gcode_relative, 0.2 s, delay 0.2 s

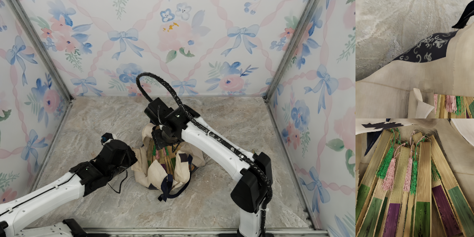R 316 -18 213, 39 13 -91, 36 -93 3, 70. L 292 129 146, 73 -23 -65, 25 -78 57, 2. Camera -122 -52 876, 63 0 -77, 0 -100 0

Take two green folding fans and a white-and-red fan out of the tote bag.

T1 G91 G1 X4.7 Y-3.4 Z-33.9 A0.3 B3.6 C-0.5 S71.4
T2 G91 G1 X0.0 Y0.0 Z0.0 A0.0 B0.0 C0.0 S0.0
